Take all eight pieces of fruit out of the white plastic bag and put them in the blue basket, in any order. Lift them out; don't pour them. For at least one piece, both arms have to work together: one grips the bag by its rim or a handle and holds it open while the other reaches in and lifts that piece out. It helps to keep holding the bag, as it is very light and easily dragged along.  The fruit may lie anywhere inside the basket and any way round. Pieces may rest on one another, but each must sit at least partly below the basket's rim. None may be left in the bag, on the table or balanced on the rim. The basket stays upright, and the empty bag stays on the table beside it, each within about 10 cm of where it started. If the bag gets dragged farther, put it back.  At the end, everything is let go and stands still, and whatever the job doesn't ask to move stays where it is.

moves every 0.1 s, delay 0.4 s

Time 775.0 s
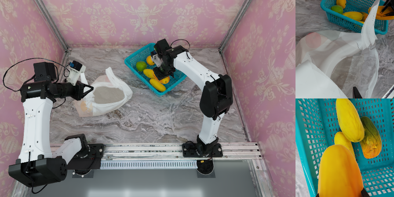C562 R523684386488596526586497550039 L437656347556565552580475445020

R489497567518498499500
R488495563519498500500
R489495560519499500500
R494498548518499500500
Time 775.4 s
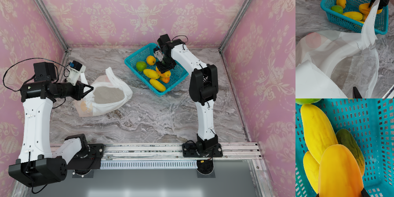C562 R527695401493598520586496550039 L437656347556565552580475445020

R496501539516499499500
R498503532515499500500
R498507529514498500500
R497508527513498500500
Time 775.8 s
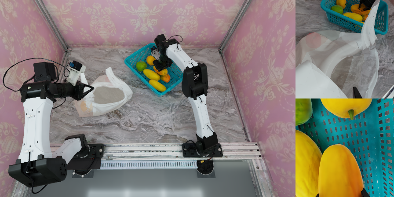C562 R523703412493597522586494551039 L437656347556565552580475445020

R497509524511498500500
R496507518508498500525
R498503514506498499525
R498498513507498499515
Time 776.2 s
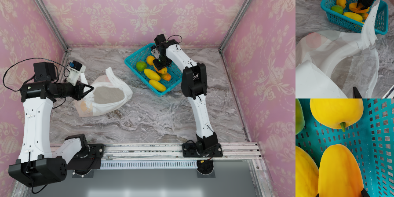C562 R524704415494596527586491550039 L437656347556565552580475445020

R495477523513498501500
R493461530518498503500
R493461530518498503500
R492462529517499504500
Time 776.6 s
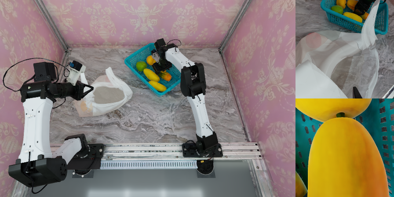C562 R525714414496598521586493550063 L437656347556565552580475445020

R493465526515500504500
R493472521512500503500
R495483515509500503500
R497494508504500501500
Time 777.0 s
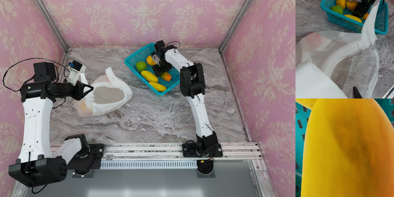C562 R525714415497597523585491551063 L437656347556565552580475445020

R498502502
R500507498
R500507498
R500506497
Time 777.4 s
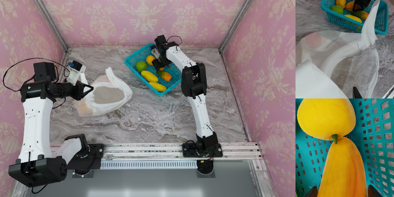C562 R524706421493593535586487550063 L437656347556565552580475445020

R500506497
R500506498
R500506498
R500506498
R500507497
R500507497
R500500498499500500500
R501493499500500500500
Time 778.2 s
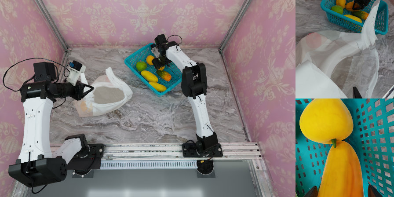C562 R524705421494593535586487550063 L437656347556565552580475445020

R501488500
R501484501
R501487501
R501492500
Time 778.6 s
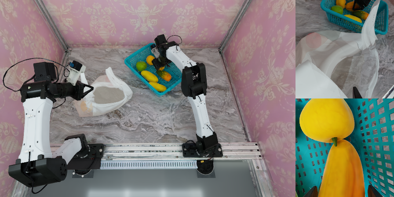C562 R524706420494594534585487550063 L437656347556565552580475445020

R502497499
R502498499
R501498500
R501497501
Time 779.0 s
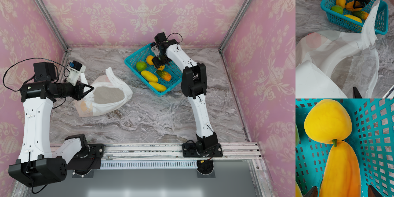C562 R524702421494593535585487550063 L437656347556565552580475445020

R501497500
R501497501
R501498501
R501498501
R501498501
R501498501
R500498501
R499477499504500501500 L498500498
R498455498507500503500 L497500497
R500442488508500504500 L492500494
R501432477508499505500 L489501490
R503434466507498506500 L486501487
R504443459504498506500 L486501485498502502490
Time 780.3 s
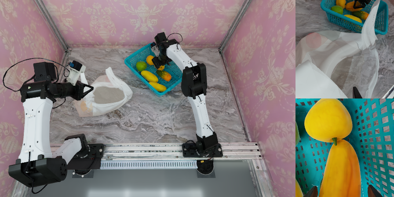C562 R524701420494594535585487550063 L437656347556564552580474446020

R503461462501498505500 L488502485498503502490
R500473468500498504500 L491502486498503502490
R498493476497498503500 L495501489499504501490
R497507481494498502500 L497501491498503501490
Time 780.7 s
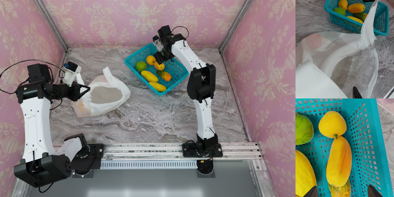C562 R526681413490590542586486550063 L432655346555563554581475447020

R496509487495499501500 L498501494498503501490
R497506491497499501500 L499501496
R496503493 L499500497
R496503494
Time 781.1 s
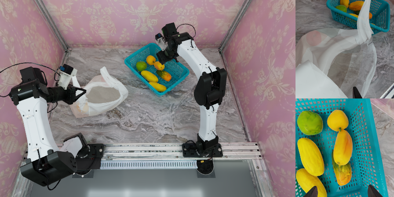C562 R527674406488589543585487551063 L430655343555564554581476446020

R496501494
R496501494
R497500495
R497496498
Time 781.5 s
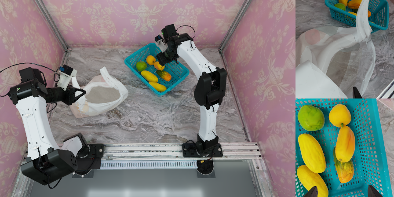C562 R527676405488591541585488551063 L429655342556564552580475445020

R499494500
R499494501
R500496501
R500498501
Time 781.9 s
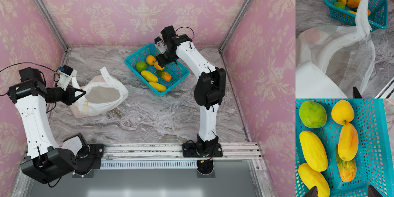C562 R527678403487591538585490552063 L429655342556565551579475445020

hold
hold
hold
R498484494504500502500 L504498499502500500490
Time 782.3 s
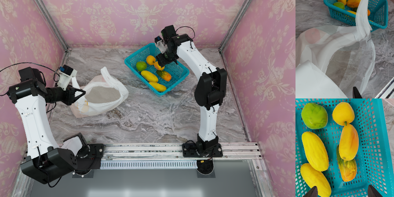C562 R526676403487591539585490552063 L429655342556565551579475444020

R497467486507500504500 L507495497504500501490
R491466472508499506495 L514495498504500501490
R486471463508498507495 L520497499
R481485457505498507490 L523501502500500499490
R479494457504498506491 L521505506498499498490
R478496459503499506490 L519507509497497498490
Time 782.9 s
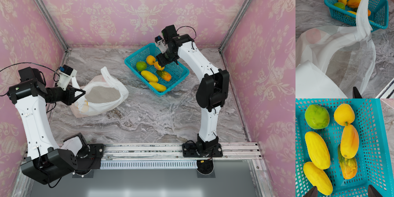C562 R526672400485589542585490552062 L430655341556565552580476444020

R479494459504500506493 L519508511497497498490
R480490459505501507490 L519507512497496498490
R481489460505501506493 L519506513498496499490
R482490460505502506490 L508504511499495499490
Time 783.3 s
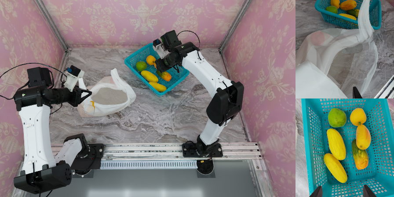C562 R519665382476585546583493556049 L439653340558564550577478440020

R482491461505503505493 L496503509501495499490
R484494462504503504490 L488502507501495499490
R484495464504503504494 L487503504
R486498471503504503493 L493503500
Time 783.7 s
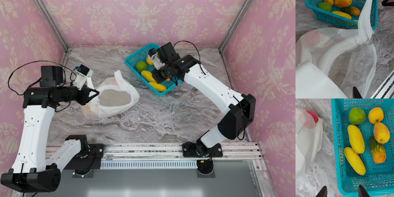C562 R512661365467581548581497559036 L446655341560566546575475439020

R488501477502505501500 L498502498
R493502487502506500500 L502501498500503499490
R497502494502506500500 L503501499500503499490
R502502500502505499500 L504500499501503498490
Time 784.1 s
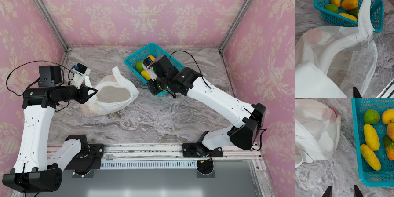C562 R505658350461578549579500562025 L441655343555565551580476445020

R503502504502504499500 L503499500
R503502505502504498500 L503499500
R502503505502503498500 L503499500
R502503505502503498500 L503500500
